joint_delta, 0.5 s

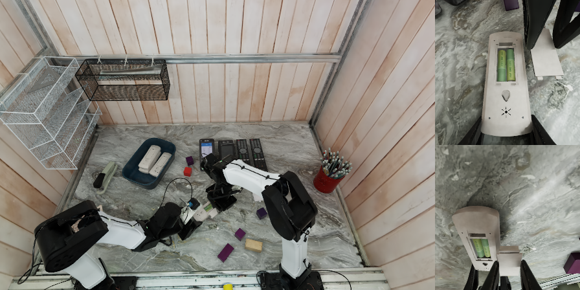R joints 38 107 77 -59 -11 88, 250 -68 55, -12 16 -98, -77 -64 -1, 24. L joints -51 95 24 32 0 0, 228 17 13, 48 -61 -63, -79 -61 0, 48. Camera -138 -68 891, 64 -1 -77, -2 -100 -1

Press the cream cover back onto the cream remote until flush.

R500547582495498509496 L500500500500500500493
